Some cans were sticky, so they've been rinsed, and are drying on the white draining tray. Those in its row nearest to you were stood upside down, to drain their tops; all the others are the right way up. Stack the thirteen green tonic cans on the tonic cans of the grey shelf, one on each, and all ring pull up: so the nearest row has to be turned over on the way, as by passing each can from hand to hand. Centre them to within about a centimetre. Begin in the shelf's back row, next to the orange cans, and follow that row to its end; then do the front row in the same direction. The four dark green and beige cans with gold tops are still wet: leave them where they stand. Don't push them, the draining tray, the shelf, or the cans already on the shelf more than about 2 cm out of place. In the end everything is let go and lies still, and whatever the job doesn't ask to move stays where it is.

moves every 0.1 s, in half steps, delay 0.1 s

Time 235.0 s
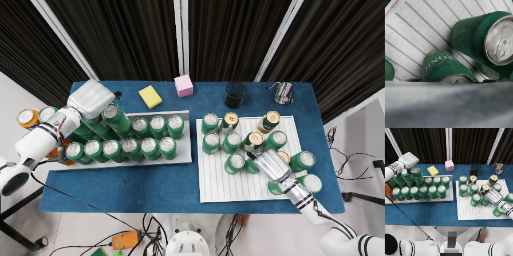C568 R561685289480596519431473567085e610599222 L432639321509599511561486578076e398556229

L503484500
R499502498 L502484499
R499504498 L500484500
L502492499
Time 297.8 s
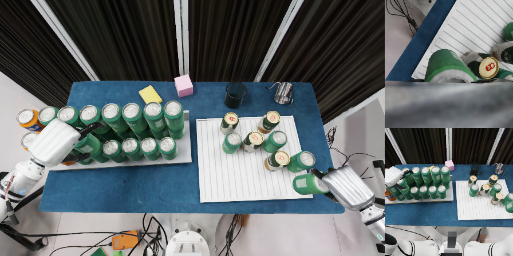C568 R595659268469594513446471579062e611573206 L432633291559578519549446569089e385566218

R435472510508496537490 L548504491501506472500
R436472512511496537490 L547504492500506474500
R434474513512496539490 L545504493500506474500
R436476512511496537490 L544504491502506473500
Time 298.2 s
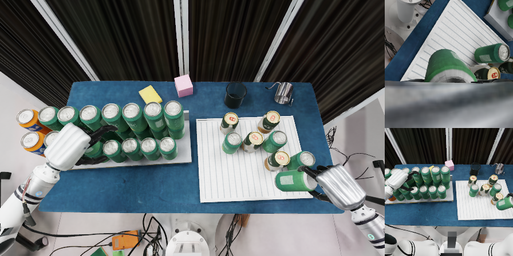C568 R582655270445582517454454576062e613580207 L442634289574565516541437566089e383576222

R437478513509496538490 L544504491500506474500
R437478513509496538490 L544504491500506474500
R437478513509498538490 L544504494500504474500
R437476513511498540490 L542504493500504474500
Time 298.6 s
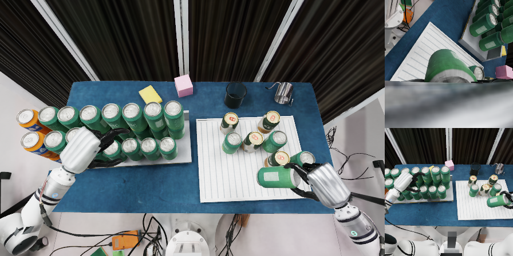C568 R569652272425564519466440572062e614591208 L452634288586550512532430564089e382588225

R437476513511496540490 L544504491500504477500
R439476512511496540490 L544504491500506477500
R437476513509496538490 L547504492500506474500
R436476512509496538490 L547504492500504474500
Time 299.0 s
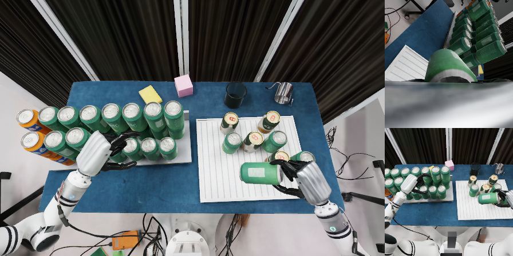C568 R556649274410540519483429568062e612605210 L461635286593535509522426563089e384600228

R436474512511498540490 L550504489499506476500
R435474510509498541490 L551502491500506477500
R435474510508496540490 L552502493500504477500
R435476510509496538490 L553504490500504477500
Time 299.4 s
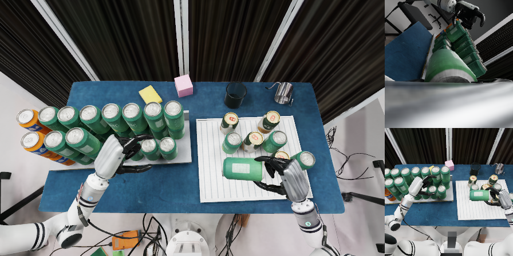C568 R543645276403514518501424565062e607619213 L471635284598519505511423563089e388613230

R441476508507498535490 L553504490501504479500
R442476507507498532490 L553504490500504480500
R450478508506500528490 L551504491499504483500
R454480505504500525490 L551504491499502486500
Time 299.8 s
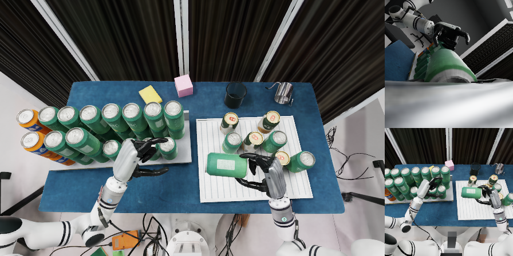C568 R531642277402492517517424562062e599632215 L482636282600505502503422563089e396625232

R460482503505500519490 L550504492500502490500
R464484502504500515490 L546504495498502491500
R480488503503500510490 L527504499
R487490503 L523504500
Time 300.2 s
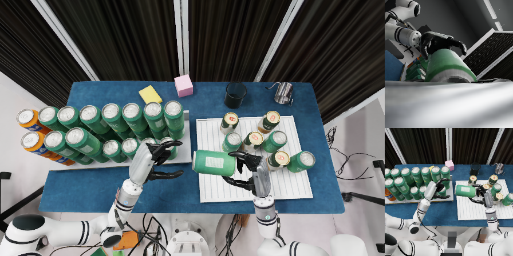C568 R523641278403482516524425562062e593638217 L491636280600499500499423563089e402631233

R487490503 L524506502
R486490501 L524504499
R490492500 L518504501
R493492500 L517504502
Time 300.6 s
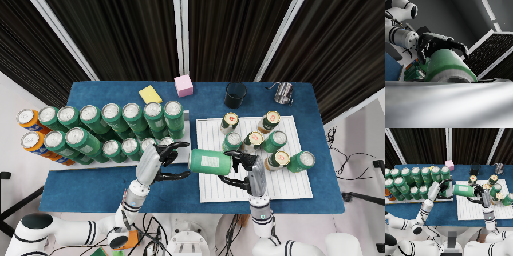C568 R521640278403482516525425561062e591639218 L495637280600499500499422563089e405634233

R493492500 L515506503
R494492502 L511506501
R496492501 L511506501
R494492499 L512504503
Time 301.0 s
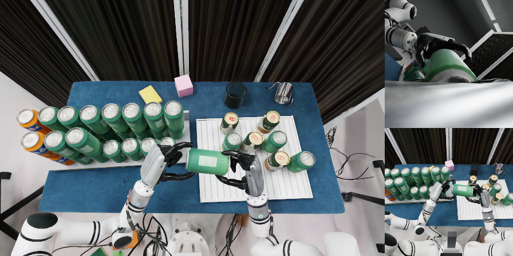C568 R519640278403482517525425561062e590640218 L498637280600499500499423563089e407635234

R494492499 L512504503
R497494500 L505504504
R500494500 L500504503
R500494500 L500504503
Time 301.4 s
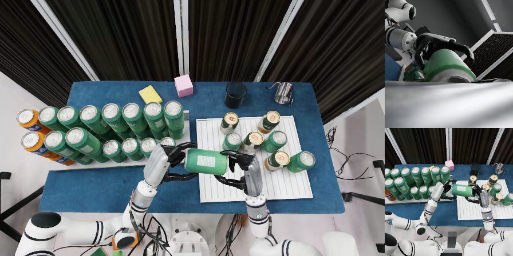C568 R518640278403482517525425561062e590640218 L500637280600499500499423563090e408636234

R501492502 L500504503
R503492500 L500504503
R502494499 L500502503
R502496499
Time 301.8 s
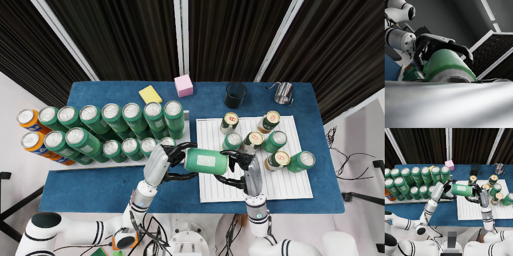C568 R519640279403481517525425561062e590640218 L500637280600499501499423563090e408636234

hold
hold
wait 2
L500500500502500499460
L500500500502500499460
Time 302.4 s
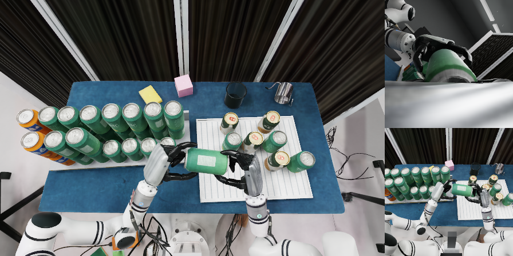C568 R519639278403481516525425561062e590640218 L500638280600499501498423563073e408636234

L499500498500500500460
L499498498500500500460
L499498498502500499460
L499500498502500499460
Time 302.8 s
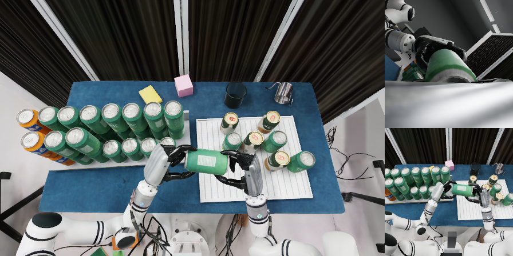C568 R519639278403480516526425561062e590640218 L500638280600499501498423563062e408636234

hold
hold
hold
hold
R501502502500500500537
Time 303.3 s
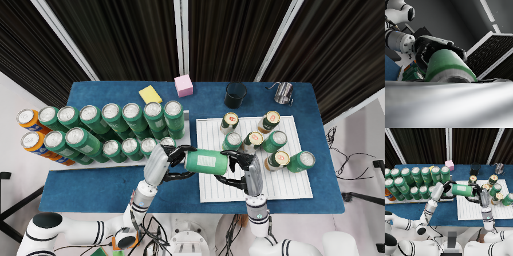C568 R519639278403481516525425561062e590640218 L499638280600499501498422563062e408636234

R501502502500500500537
R500500500500500500523
R496504501499500498507
R496504501
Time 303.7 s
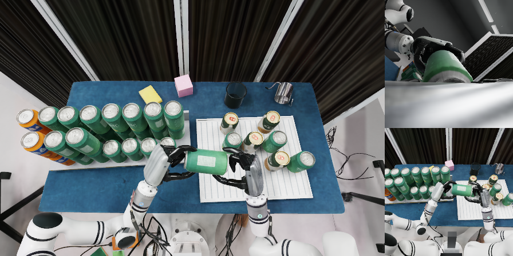C568 R519639278403480517526425560084e590640218 L499638280600499501498422563062e408636234

hold
hold
R520502497 L493496500
R542504495 L487496500
R560508496 L480498503
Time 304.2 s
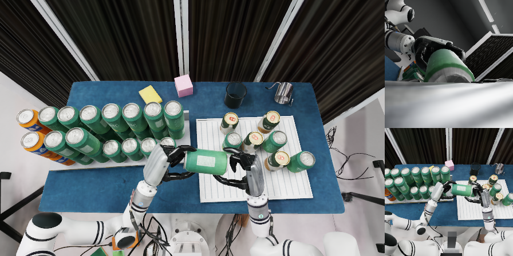C568 R523639278403480516526425561085e592638217 L498638280600498501498422563062e407635234

R566510497 L475500504500500503490
R570512499500502490500 L469500509499498508490
R570514502499504486500 L463500511498496514490
R570516502495506481500 L459502516499494521490
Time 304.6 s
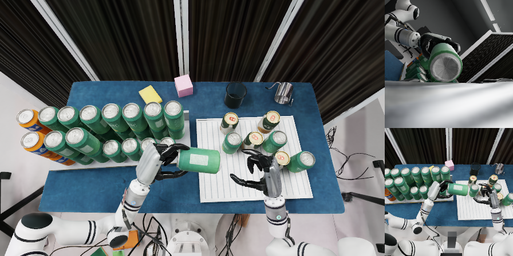C568 R536641278403484517523424561085e598633215 L493637281600503502501422563062e402630234

R568520503496506478500 L455504520498494524490
R568522506495506474500 L447504520498494530490
R566522510496506468500 L441504522498492534490
R563524510494506466500 L440504524497492535490
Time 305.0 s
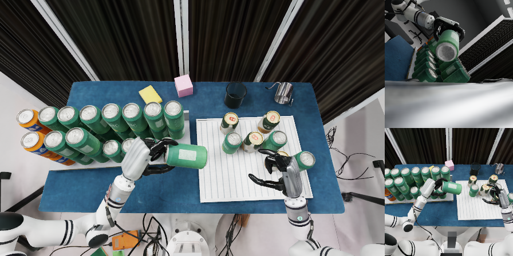C568 R549645279402503521511423563085e605625212 L482637285597524507514424563062e393617233

R560524509493508465500 L441504522498492537490
R556524510493508465500 L440504521498490537490
R553522510493508465500 L442504520497490538490
R553524510493508465500 L441504518497492538490
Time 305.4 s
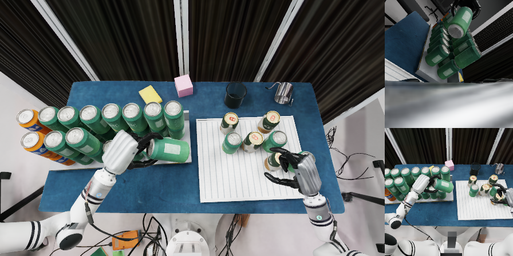C568 R561650281408528526496425566085e610614211 L471638289587548512529431566062e386599232

R553522510494506466500 L442502517497494538490
R550522509494506466500 L442504517497492538490
R550522509494506466500 L441504515497492538490
R549522511493506468500 L440504514497492538490
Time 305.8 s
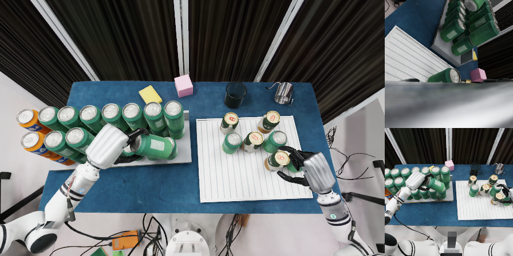C568 R571655283418550528481430569085e612605211 L459639292570570514543442569062e385581228

R549522511492506466500 L438504515498492540490
R549522511493506465500 L440504514497494538490
R551522511494506466500 L440504514497494538490
R551522511494506466500 L438504515495492539490
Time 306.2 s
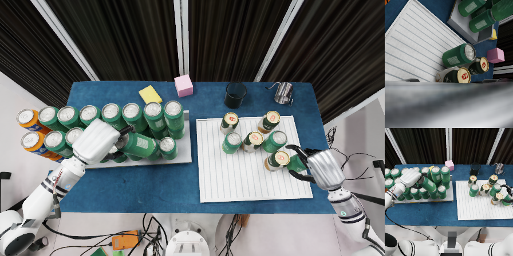C568 R581660286435570529468440574085e613597211 L448640294548586515554457572062e388566224

R553522510493506465500 L435506514495492539490
R550522509492506466500 L440506514495494536490
R550522509493506468500 L441510512496494534490
R546520510494506469500 L449512512496496528490
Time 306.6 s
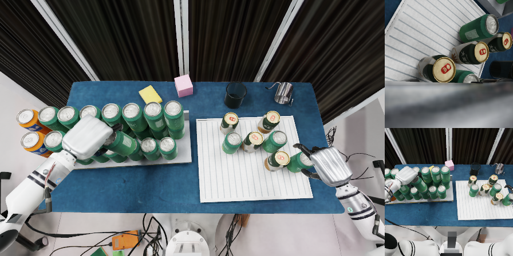C568 R592665288456585528458453578085e613591212 L436642296524596513561475575062e392556220

R543520510494506472500 L453514511496496524490
R524510504496502485500 L467506510498496514490
R522508503497502487500 L475508510500498510490
R525510503497502482500 L476512508500498510490
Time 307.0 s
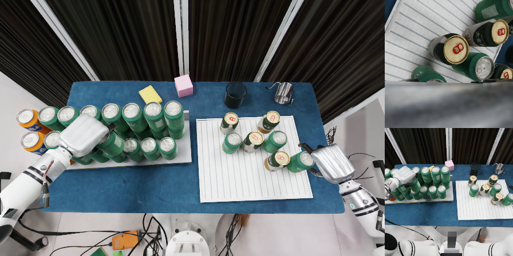C568 R598668290470592526454462580085e613588213 L431644298513598511562483576062e394553220

R521510504496502485500 L478512507499498508490
R515508503497502490500 L484512505
R515506503498502491500 L486512505
R515506503498502491500 L487512503
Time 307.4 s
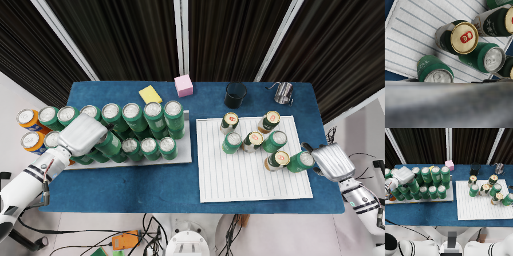C568 R601669291478594525452467581085e613587214 L428647298510599510563486577062e394554221

R514504502498502491500 L488508504
R514504502497502492500 L488510504
R512506503497500492500 L490512503
R511504501500500493500 L490512503
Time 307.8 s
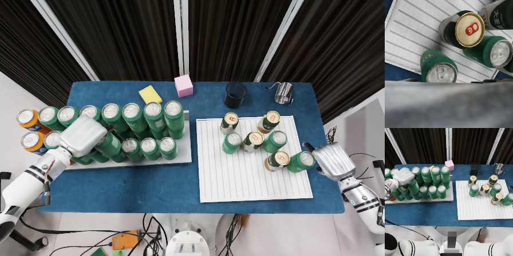C568 R604671291484596523451471582085e612586214 L427649298510599511563485577062e393556222

R507502500 L492506503
R504502499 L492500503
L492500503
L492500503
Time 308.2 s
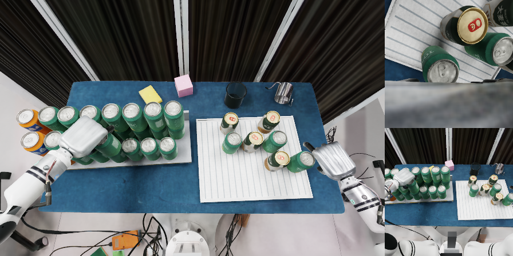C568 R605671291485596524450472582085e612586214 L427650298510599511563485577062e392557222

L492500503
L494500502
L496500501
hold
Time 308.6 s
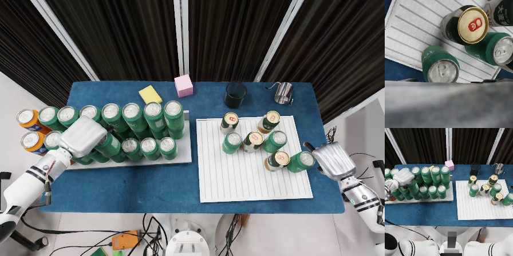C568 R605671291485596524450472582085e612587214 L427650298509599511562486577062e392557222

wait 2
R500514500 L498500501498500501528
R500530500 L498500501498500501528
R499538498 L501498502500500500516
R499540498 L500502497500500500505
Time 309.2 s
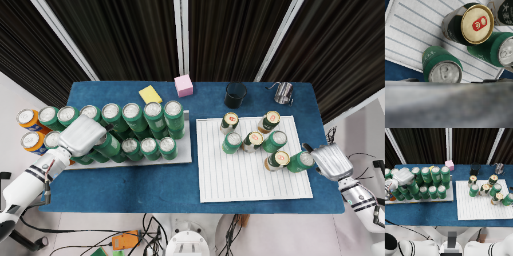C568 R605676291485596524450472582085e612591215 L426649299509599511562486577075e393557222

R497538500 L500504497
R497534500 L502504496
R498526501 L502486496
R500520500 L502466499
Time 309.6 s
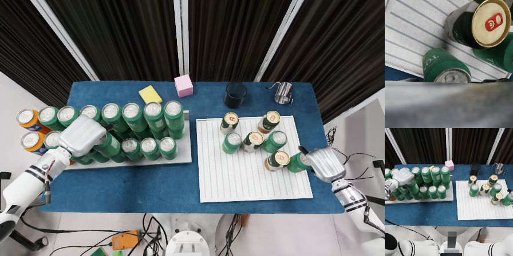C568 R605683291486596524451472582085e612597215 L426649298509599510562486577075e393555221

R499512498 L501456502
R497508500 L501462502
R497504500 L500470500
L500476500
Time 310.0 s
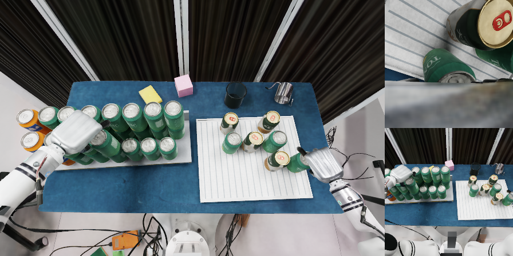C568 R605685291486596524451472582085e612600215 L426641299510599511562486577076e396551217

R497502500 L500482500
R497502500 L503484500
R499502498 L503484500
R500502500 L503484500
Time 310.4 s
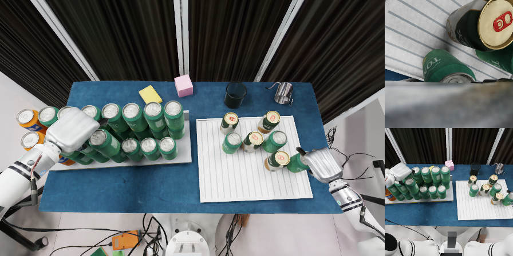C568 R605685291486596524450472582085e612600215 L426638299509599511562486577076e397548215

L500484500
R498502501 L500488500
L500494500
hold
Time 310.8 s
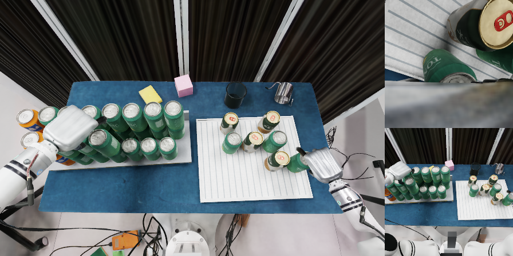C568 R605685291486596524450472582085e612600215 L426636299509599511562486577076e398547213

hold
hold
R500502500500500500460 L501500502500500500512
R500502500500500500460 L501500502500500500512
R500500500500500500460 L500500500500500500507
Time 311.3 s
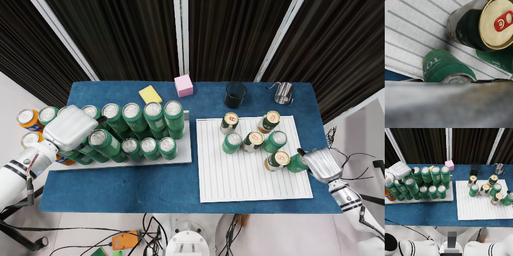C568 R605685291486596524450472582064e612600215 L426636299509599511562486577085e398547213

R499500498500500500460
R499500498500500500460
R500500500500500500460
R500478500 L493500498
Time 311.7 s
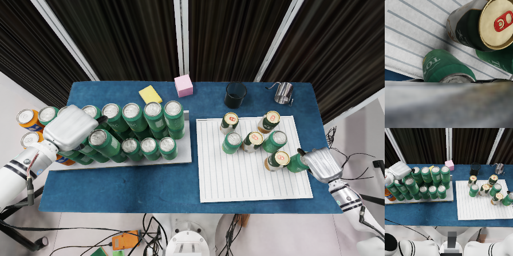C568 R605685291486596524450472582064e612599215 L426636299509599511562486577085e398547213

R500454500 L484502495502498499500
R504430505 L475502494
R503420508 L474504492502498499500
R503420508 L477502493
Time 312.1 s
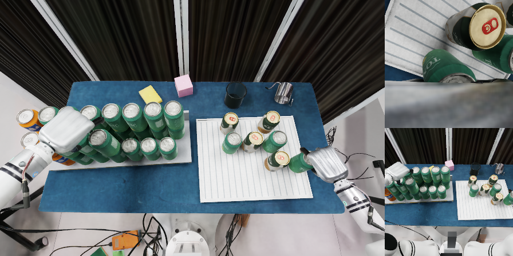C568 R605675290485596522450473583064e612589215 L423636297510599512561484577085e397547213

R497420512505500496490 L477502493502498499500
R493420518505500494490 L477502493
R489418521508500494490 L477502493502498499500
R495444516506500495490 L484502495
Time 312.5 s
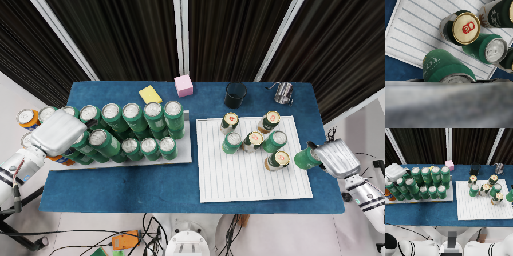C568 R603661292488596524449474582064e611577214 L418636296511599513560483578085e397548212

R478454517508498497490 L486502495
R460450521508498497490 L484502492502500499500
R463452521509498498490 L485502494
R459464519507498500490 L486504495
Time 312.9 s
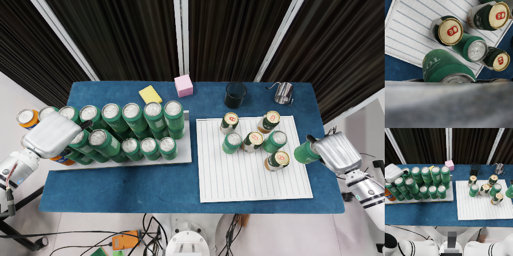C568 R597653295490596527447472580064e608570213 L416637295511598514560482578085e396548211

R446470519504496499490 L486502495500500497500
R430468524506494501490 L482502493
R431472523507496502490 L484502492
R431480518505496504490 L485502494502498499500
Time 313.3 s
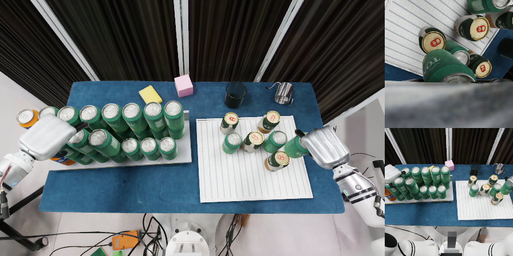C568 R585650297490595528445471579064e607567215 L413637294513598514560481578085e395549211

R429482517505494504490 L485502494
R427484516505494504490 L485502494
R427486516505494504490 L487502493
R425486515504494505490 L485502494
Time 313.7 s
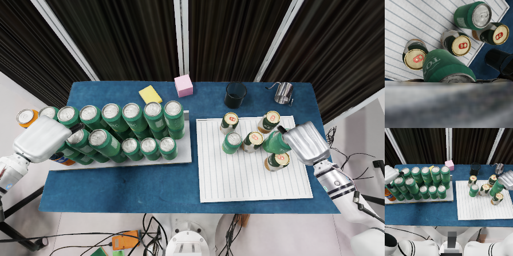C568 R573648300489595530443469576064e606568218 L411637293513598515559480578085e395549211

R427488513501494504490 L485502494502500499500
R427488513501494504490 L488500494
R427488513504494505490 L488502494
R426490512504494505490 L488502494502498499500
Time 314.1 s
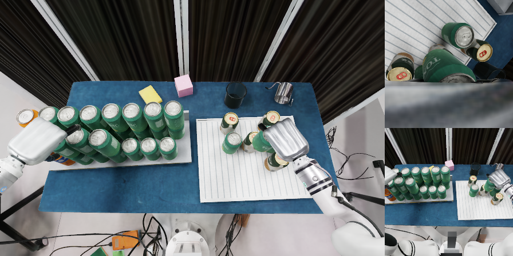C568 R557648302486595529440469573064e604570224 L408637292514598516559479578085e394550211

R425488510502494506490 L487502493
R425486510502494506490 L487502493
R426486512502494503490 L486500495
R425488510501494504490 L488502494
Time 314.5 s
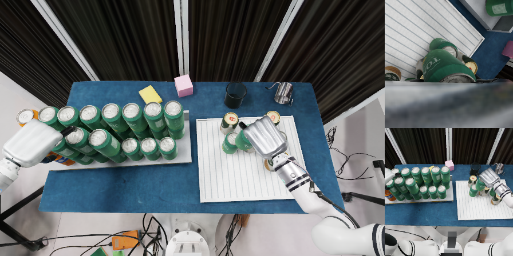C568 R542647303483595528437468571064e601574232 L406637291514598517558478579085e394550210

R425488510501494504490 L488502494
R425488507501494504490 L487502493502500499500
R426488506501494504490 L487502493
R425486505501494504490 L488502491
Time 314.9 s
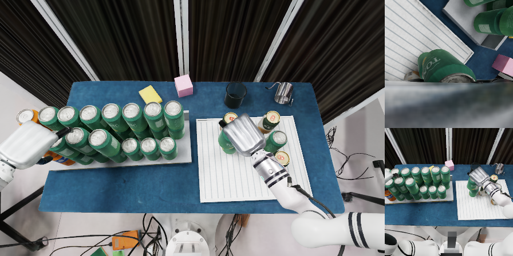C568 R527647304480595525435468569064e595577240 L403637289515597518558477579085e393551210

R425486505500494503490 L490500493
R426486502 L488500494500498500500
R426486502501496502490 L485502494
R426484499500496503490 L487502493
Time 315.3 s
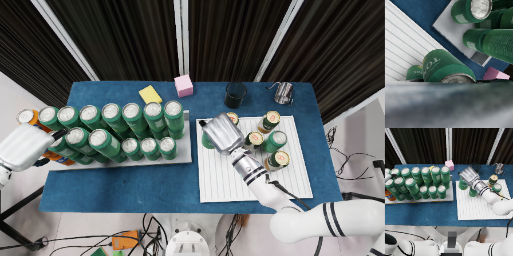C568 R513646303478595523433469567064e586578248 L401637288515597518557477579085e392551210

R427484501500496503490 L487502493502500499500
R428484502500496503490 L488500494
R427484501 L487502493
R428482498500498500490 L488502491
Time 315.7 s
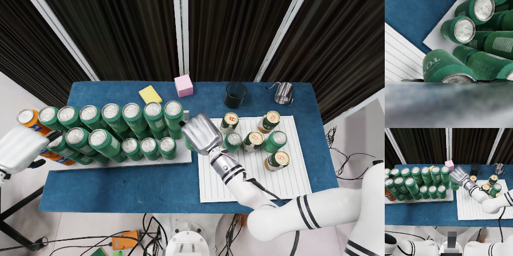C568 R498645302477595520431470566064e574578254 L399637287515597519557476579085e392552210

R426482496 L488502491500498500500
R428482498500498500490 L487500493
R428484498498498501490 L487500493
R428484498498500501490 L487500493503500500500
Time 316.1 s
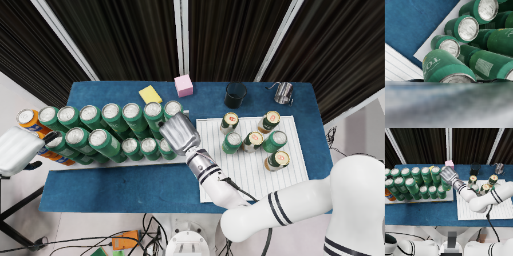C568 R484643301478596517430472565064e561578258 L396636286515597519556476579085e391552209

R426486496499500498490 L488502491
R426486496 L488502491
R426486496500500500490 L487502493
R428490495 L485502491500498500500
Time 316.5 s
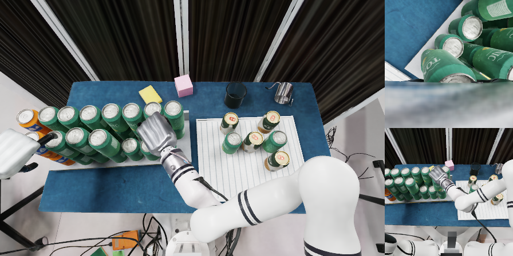C568 R469642300479597516429474566064e547577258 L394636285515597521556474579085e391553209

R426490496500500500490 L485502491
R430494498 L485500491
R434496500 L485500491502500499500
R443502501503502500490 L485502491
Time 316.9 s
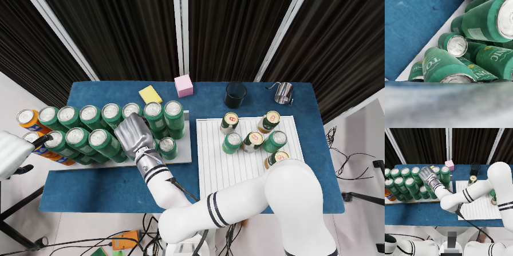C568 R455642299480597515429475566064e535578257 L391636283515596522555474579086e390554209

R450506501503504500490 L487502490
R468502502 L492502493
R477502510504502502490 L492502493500498500500
R478504514506502501490 L492500493
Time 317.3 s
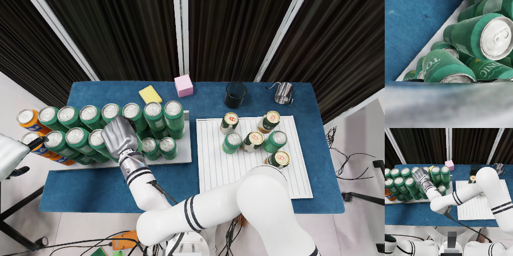C568 R448644299480597516430474567064e527581255 L389636282515596522555473579086e389555208

R480504510 L492500493
R485506509 L491500495
R490506510504502502490 L491500495
R490506507 L494502495
